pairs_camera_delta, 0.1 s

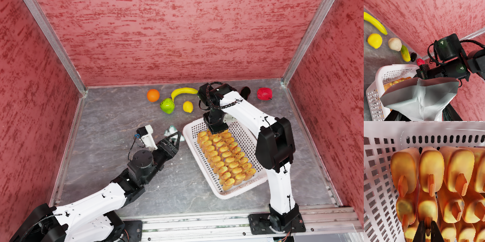R 138 46 920, 2 56 83, 42 75 -52, 5. L -25 56 767, 53 -66 54, 43 -34 -84, 41. Camera 890, -2 -56 -83

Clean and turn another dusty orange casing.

R: position x=+0 y=+3 z=+4 rotation rx=-0.6 ry=+0.7 rz=-0.4 grip=-5 | L: position x=+0 y=+0 z=+0 rotation rx=-0.1 ry=-0.1 rz=+0.0 grip=-11
